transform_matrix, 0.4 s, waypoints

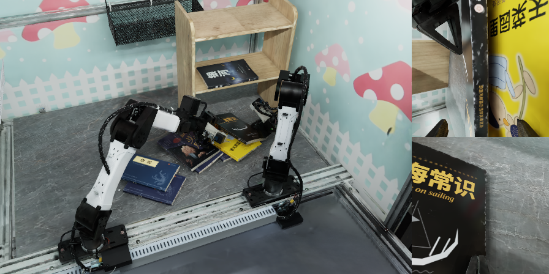R 325 -394 30, 79 32 -53, 42 -91 8, 0. L 325 -236 62, 15 -85 -50, -18 47 -86, 59. Camera -726 236 1018, 70 -28 -66, -36 -93 1
right matrix: 0.453 0.416 0.788 0.325 0.280 -0.906 0.317 -0.394 0.846 0.077 -0.527 0.030; gripper: 0.000
left matrix: -0.972 -0.178 0.150 0.325 -0.218 0.473 -0.854 -0.236 0.081 -0.863 -0.499 0.062; gripper: 0.059

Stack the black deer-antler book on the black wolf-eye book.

right matrix: 0.541 0.396 0.742 0.307 0.235 -0.918 0.318 -0.388 0.807 0.003 -0.590 0.007
left matrix: -0.978 -0.152 0.141 0.338 -0.193 0.420 -0.887 -0.273 0.076 -0.895 -0.440 0.059; gripper: 0.050
